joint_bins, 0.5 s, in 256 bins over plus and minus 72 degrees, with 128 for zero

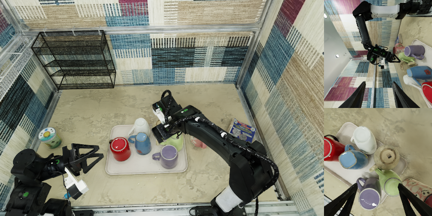R joints 35 87 73 -48 1 0, 306 -96 154, 37 25 -89, 56 -83 0, 89. L joints -8 20 26 -4 62 91, 144 134 289, 34 -94 1, 2 0 -100, 57. Camera -152 -79 870, 63 -1 -77, -3 -100 -2

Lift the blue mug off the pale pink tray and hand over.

140 130 128 130 128 125 246 128 128 128 128 128 128 152
